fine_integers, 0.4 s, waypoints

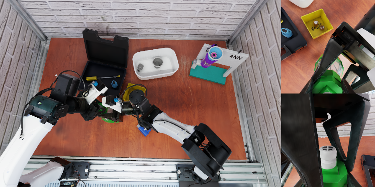R 251 135 194, -3 99 -16, 100 2 -5, 44. L 258 136 220, 21 -52 -83, -72 -65 23, 42. Camera 67 -30 911, 34 0 -94, 2 -100 1
25057,13504,19406,-13325,-13018,-10696,4391,25815,13616,21991,24659,-10003,5637,4158

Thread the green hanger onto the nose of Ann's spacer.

25071,13518,19634,-13319,-12933,-10798,0,25745,13743,22331,24676,-9929,5718,0
